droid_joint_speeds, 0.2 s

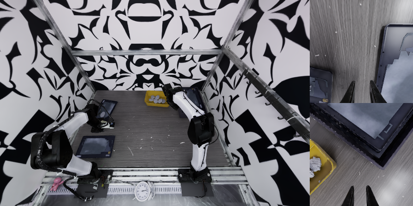R joints 20 115 106 -67 28 69, 437 -229 152, 33 -37 -87, -78 -62 -4, 20. L joints 6 92 60 -53 2 95, 288 329 56, 6 -3 -100, -100 -3 -6, 25. Camera -49 -55 801, 62 -1 -78, -1 -100 1

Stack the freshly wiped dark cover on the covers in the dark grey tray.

[0.00, 0.00, 0.00, 0.00, 0.00, 0.00, 0.78, 0.05, -0.06, -0.08, 0.02, -0.06, 0.08, 0.74]
